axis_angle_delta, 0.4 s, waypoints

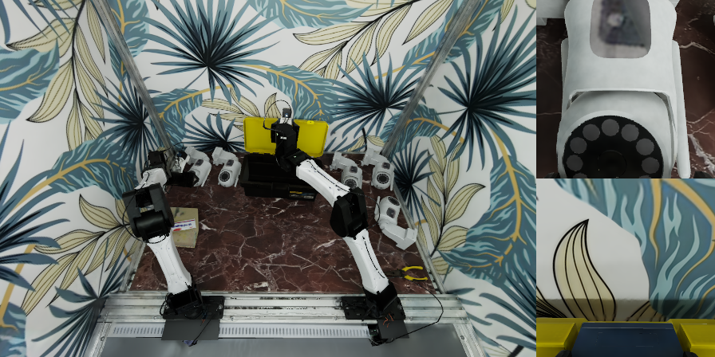R 621 -16 302, 99 -9 -7, -9 -100 -1, 60. L 511 417 75, 57 -30 -77, -30 -94 15, 73. Camera -125 58 884, 62 0 -79, 0 -100 0

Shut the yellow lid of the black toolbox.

right position: 0.0 -0.1 0.0; rotation: 0.00 -0.36 0.93 0.4; gripper: 5.6
left position: 0.4 0.3 2.8; rotation: 0.70 -0.71 -0.05 2.3; gripper: 7.2
